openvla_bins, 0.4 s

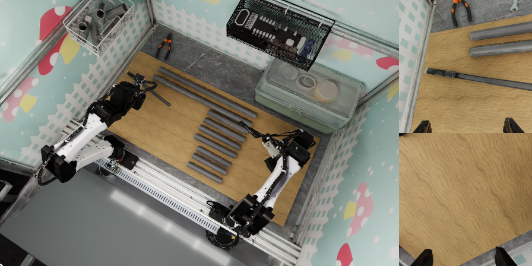R 312 122 1062, -1 20 98, 87 -49 11, 59. L -277 -188 1150, 14 -52 84, 86 49 16, 59. Camera 1206, 0 -32 -95

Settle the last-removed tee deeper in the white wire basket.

128 128 128 128 128 128 162 130 134 136 125 130 131 162
